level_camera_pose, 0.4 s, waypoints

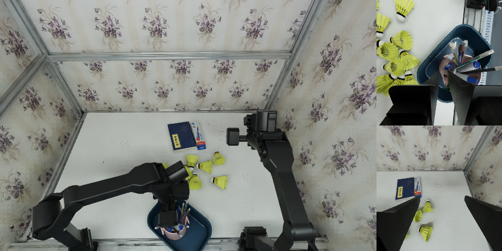R 234 594 463, 1 64 76, 100 -1 0, 86. L -45 751 242, 28 96 -5, 8 -7 -99, 15. Camera 889, 1 77 64, 100 -1 0
R558649366501564576600499500086 L489688311528596495508493401015

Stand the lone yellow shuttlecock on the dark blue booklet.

L487658311528596496509493401042
